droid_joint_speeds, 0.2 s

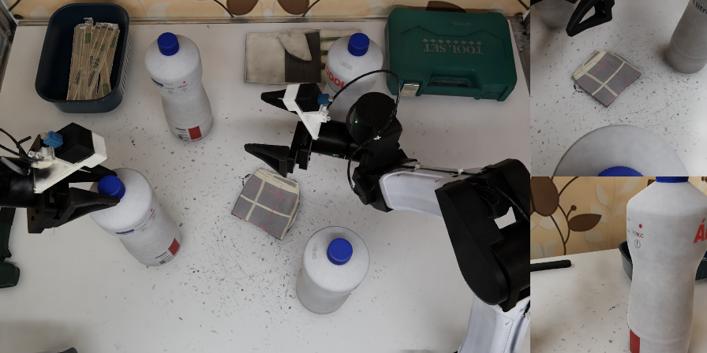R joints 24 116 56 56 -51 -2, 394 10 168, 26 96 -3, 96 -26 -3, 90. L joints 8 76 80 -88 51 80, 237 206 276, 18 -76 -63, -97 -25 1, 30. Camera -1 -2 854, 40 1 -92, 0 -100 -1

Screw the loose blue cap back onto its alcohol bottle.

[-0.01, 0.19, 0.01, 0.31, -0.01, 0.07, 0.00, 0.00, 0.00, 0.00, 0.00, 0.00, 0.00, 0.85]
